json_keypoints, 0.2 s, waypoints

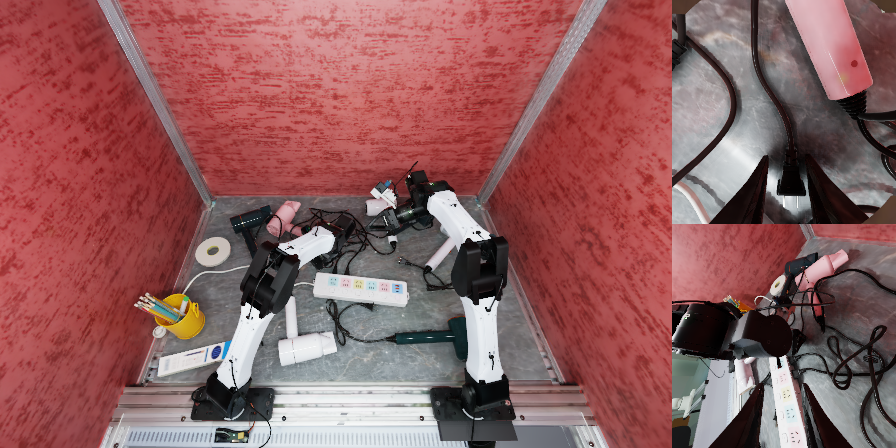R 450 -67 186, -6 87 -49, 70 -31 -64, 39. L 431 102 15, 29 27 -92, 66 -75 -2, 40. Camera -90 44 877, 62 0 -78, 0 -100 0
{"right": {"points": [457.3, -171.2, 244.7, 429.7, -57.6, 204.8, 470.9, -75.8, 167.4]}, "left": {"points": [397.1, 69.3, 124.9, 451.3, 78.8, 14.1, 411.6, 124.4, 15.0]}}

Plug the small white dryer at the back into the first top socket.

{"right": {"points": [457.3, -171.2, 244.6, 429.7, -57.7, 204.6, 471.0, -76.0, 167.1]}, "left": {"points": [390.5, 67.6, 126.3, 442.9, 74.4, 14.2, 402.4, 120.8, 15.1]}}
